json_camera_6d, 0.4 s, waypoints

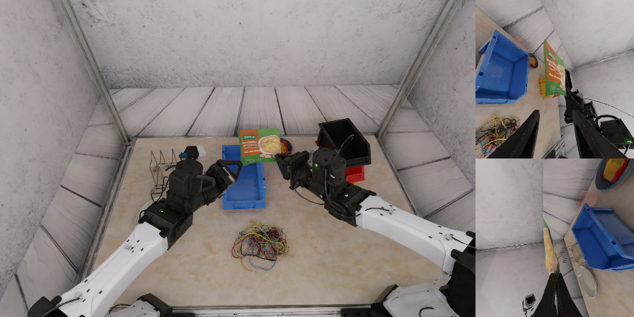R 121 -2 782, -54 -43 72, 14 80 58, 5. L -12 31 722, 60 -39 70, 46 -54 -70, 46. Camera 867, 0 -66 -75
{"right": {"position": [0.121, -0.002, 0.782], "rotation": [0.827, -0.419, 0.374, 0.140, 0.799, 0.585], "gripper": 0.005}, "left": {"position": [-0.012, 0.031, 0.722], "rotation": [-0.652, -0.745, 0.141, 0.463, -0.538, -0.704], "gripper": 0.046}}

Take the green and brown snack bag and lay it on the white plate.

{"right": {"position": [0.121, -0.004, 0.781], "rotation": [0.830, -0.413, 0.376, 0.131, 0.798, 0.588], "gripper": 0.000}, "left": {"position": [0.014, 0.013, 0.765], "rotation": [-0.788, -0.485, 0.380, 0.071, -0.684, -0.726], "gripper": 0.047}}
